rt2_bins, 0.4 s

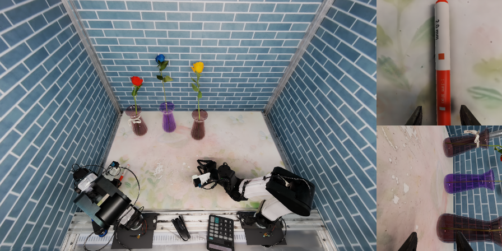R 252 -12 100, 67 68 -29, 36 4 93, 43. L 181 448 22, 40 -14 -91, -29 -96 1, 40. Camera -125 65 888, 64 -2 -77, -1 -100 1

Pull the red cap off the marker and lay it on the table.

0 128 129 129 129 128 128 139 129 129 127 128 128 128 147
